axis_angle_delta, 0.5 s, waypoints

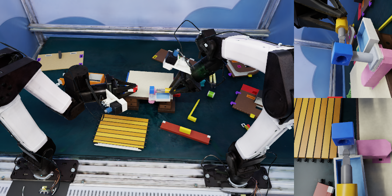R 245 -105 145, -5 71 -70, 99 -4 -12, 19. L 246 38 144, 30 -95 -8, -21 2 -98, 17. Camera -296 -34 686, 67 3 -74, 4 -100 0

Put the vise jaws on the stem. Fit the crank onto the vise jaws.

right position: 0.1 0.1 0.0; rotation: 0.88 -0.47 0.04 0.2; gripper: 0.0
left position: 0.2 -0.8 -0.8; rotation: -0.24 -0.71 -0.66 6.6; gripper: 0.0
